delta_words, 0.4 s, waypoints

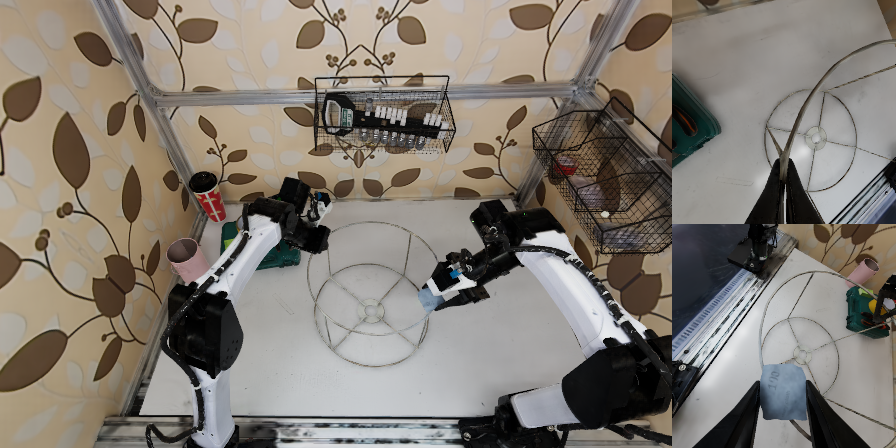R 177 629 345, -70 70 -12, -39 -23 89, 44. L -62 687 528, 42 86 30, 84 -24 -48, 3. Camera 879, -3 75 66, 100 4 0

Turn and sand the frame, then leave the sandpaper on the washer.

R right 0 close 44 L right 16 down 1 away 14 tipnear 1 cw 11 tipright 1 close 3
